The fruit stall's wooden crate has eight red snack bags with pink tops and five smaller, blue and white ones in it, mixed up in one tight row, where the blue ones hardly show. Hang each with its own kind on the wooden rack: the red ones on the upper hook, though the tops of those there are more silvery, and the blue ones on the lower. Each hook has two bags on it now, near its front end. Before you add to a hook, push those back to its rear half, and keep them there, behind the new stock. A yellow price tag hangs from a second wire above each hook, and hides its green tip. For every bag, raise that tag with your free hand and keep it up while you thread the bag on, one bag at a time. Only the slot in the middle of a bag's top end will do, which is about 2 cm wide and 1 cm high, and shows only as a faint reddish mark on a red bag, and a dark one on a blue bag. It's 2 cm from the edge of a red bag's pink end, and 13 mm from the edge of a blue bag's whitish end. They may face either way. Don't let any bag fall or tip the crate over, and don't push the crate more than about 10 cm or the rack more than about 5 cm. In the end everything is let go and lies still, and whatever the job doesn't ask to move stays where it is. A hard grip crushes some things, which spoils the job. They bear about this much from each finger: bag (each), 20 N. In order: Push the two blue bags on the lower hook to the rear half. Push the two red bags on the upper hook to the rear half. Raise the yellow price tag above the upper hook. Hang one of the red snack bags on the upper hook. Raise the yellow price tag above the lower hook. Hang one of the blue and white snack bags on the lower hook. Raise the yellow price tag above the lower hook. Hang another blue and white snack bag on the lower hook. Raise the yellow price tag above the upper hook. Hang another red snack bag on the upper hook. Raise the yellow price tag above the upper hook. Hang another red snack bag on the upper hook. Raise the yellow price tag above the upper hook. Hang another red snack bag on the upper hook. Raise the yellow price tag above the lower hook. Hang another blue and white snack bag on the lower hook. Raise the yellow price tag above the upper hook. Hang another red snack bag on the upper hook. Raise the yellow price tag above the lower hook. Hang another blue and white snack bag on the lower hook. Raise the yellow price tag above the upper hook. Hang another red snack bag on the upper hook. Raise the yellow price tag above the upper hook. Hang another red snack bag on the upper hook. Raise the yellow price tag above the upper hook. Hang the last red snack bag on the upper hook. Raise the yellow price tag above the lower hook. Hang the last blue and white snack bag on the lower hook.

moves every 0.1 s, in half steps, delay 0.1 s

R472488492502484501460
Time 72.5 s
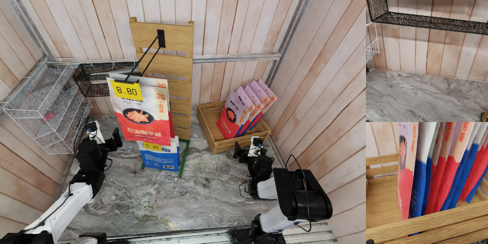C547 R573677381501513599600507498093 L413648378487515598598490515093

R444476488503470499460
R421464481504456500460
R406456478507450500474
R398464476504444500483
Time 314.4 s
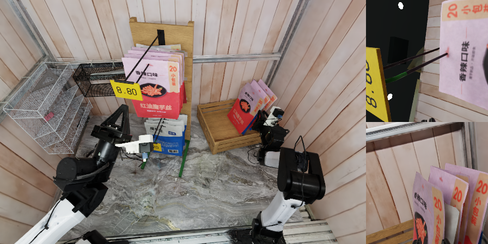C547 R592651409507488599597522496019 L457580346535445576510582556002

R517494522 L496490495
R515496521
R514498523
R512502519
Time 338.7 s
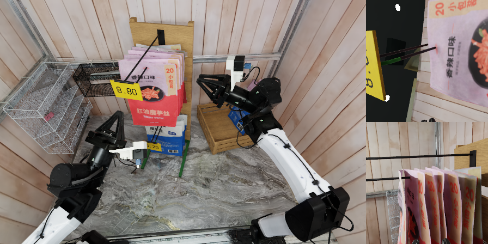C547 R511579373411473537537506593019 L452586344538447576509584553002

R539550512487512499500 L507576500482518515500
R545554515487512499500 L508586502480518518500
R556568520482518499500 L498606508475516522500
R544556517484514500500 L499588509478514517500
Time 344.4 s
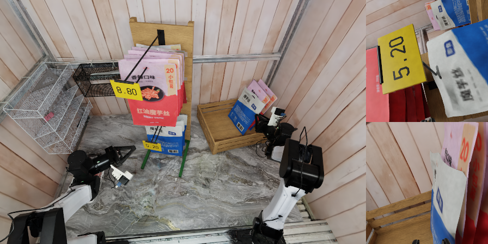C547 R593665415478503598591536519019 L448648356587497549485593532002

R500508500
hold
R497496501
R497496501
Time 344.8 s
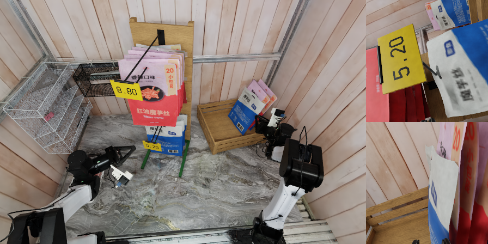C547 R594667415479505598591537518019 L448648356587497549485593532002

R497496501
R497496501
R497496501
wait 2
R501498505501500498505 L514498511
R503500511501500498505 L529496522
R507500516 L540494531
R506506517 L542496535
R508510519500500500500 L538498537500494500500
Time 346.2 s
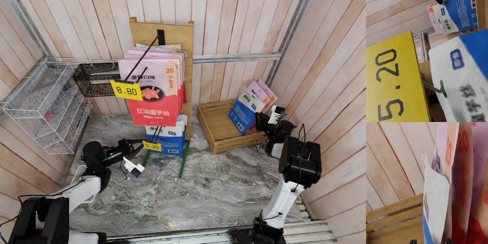C547 R596666420479503598591536519023 L459647364588497547486594532002

R508506519 L497496477503494502500
R494506510 L487494455503494502500
R484506504500498500500 L485490440
R478506498497496501500 L487488441
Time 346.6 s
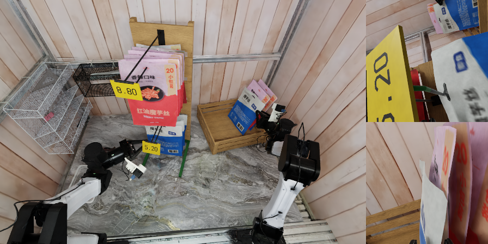C547 R597665423479501598592535519023 L460645361587497549486594532002

R472504497498494499500 L486488445502498501500
R471494501502498504496 L488492458502494501500
R471482506505500508500 L490496466500492500500
R475470515508506510500 L491500476500486500500
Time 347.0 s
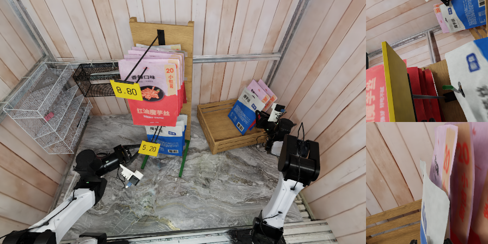C547 R596665423479501598591536519022 L459640353586494550486593535002

R485460521510510511500 L493502484500482500500
R499460518511510509500 L493506491499484502500
R503464523509508505500 L495506497501486503500
R502476524508506502500 L496508500501486503500
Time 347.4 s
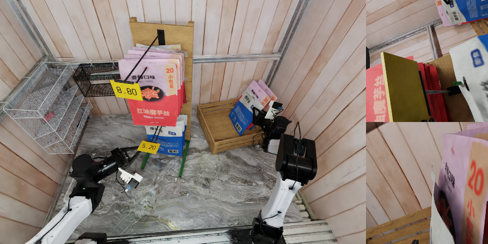C547 R593662426481498598590540519020 L458638350583494555484592535002

R498484527504504500500 L497508498502486504500
R493498524 L496506495505486503500
R493506515 L496504495505484503500
R495510509 L496502495505480503500
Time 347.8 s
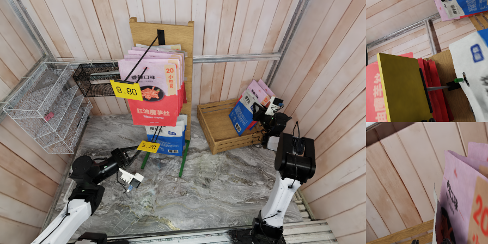C547 R593657429482494598590539519020 L457638350580494559482592535002

R497510505 L496500495507476504500
R498512503 L493500496507474504500
R497510505 L489502498507472504500
R498510503 L488504500507472504500
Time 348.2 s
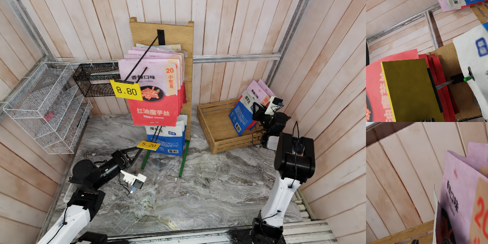C547 R593658430482494598590539518020 L458635348575492565479591536002

R496506502 L489508503504478505500
L488512504502484504500
L490514505501488503500
L492514502501492503500
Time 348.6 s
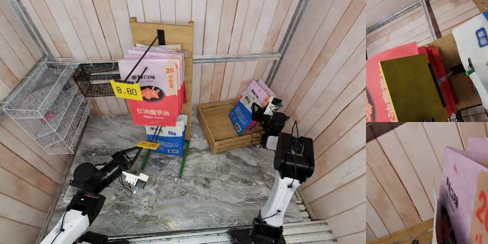C547 R592659430483495598590540518020 L458635349570491571475590536002

L496512500502494504500
L497512498
L498506496
hold
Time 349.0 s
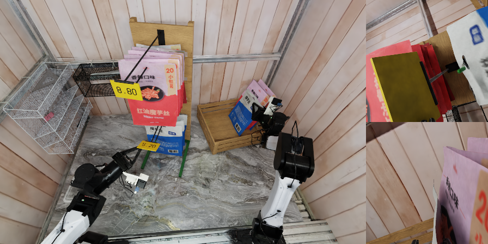C547 R592659430483495598590540518020 L457636349568492573473590535002

L499496497
hold
hold
hold
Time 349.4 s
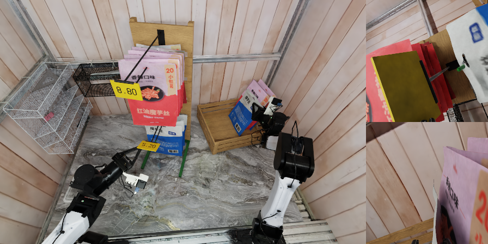C547 R592659430483495598590540518020 L457636349568492573472589535002

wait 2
R500500500500500500486
R500500500500500500486
R500498500500500500494
hold
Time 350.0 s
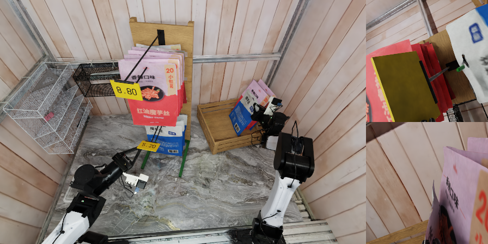C547 R592659430483495598590540518004 L457636349568492573472589535002

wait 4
R501478498
R500458500
R496418500
R492380498
R489342496
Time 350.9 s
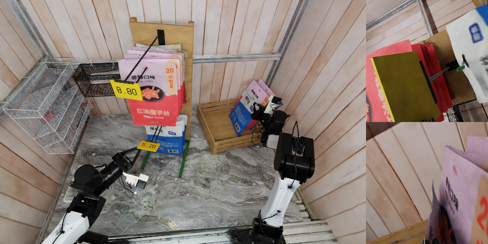C547 R592657431483499598590541516004 L457636349568492573472589536002

R490320494510502499500
R487326490508502498500
R487346487
R476394462501494498500
